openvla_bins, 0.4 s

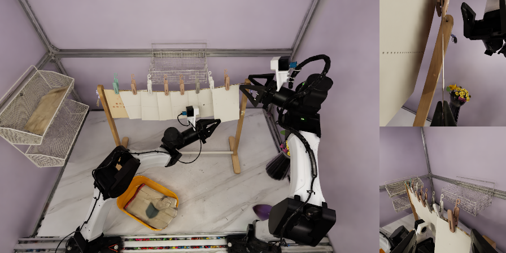R 187 -138 621, -83 -46 33, 56 -57 61, 66. L 108 -19 769, 88 -47 -9, 17 49 -86, 0. Camera 888, 1 -63 -77

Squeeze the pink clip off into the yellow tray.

107 98 127 124 113 119 184 128 128 127 128 128 129 1
